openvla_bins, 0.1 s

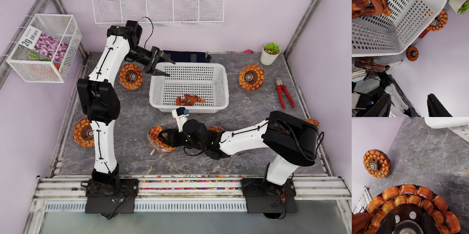R -47 68 855, -80 -12 59, 60 -1 80, 31. L -26 -191 834, 87 31 39, 41 -88 -21, 44. Camera 872, -2 -51 -86

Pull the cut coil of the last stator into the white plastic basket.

125 124 124 129 129 129 0 128 128 128 128 128 128 123
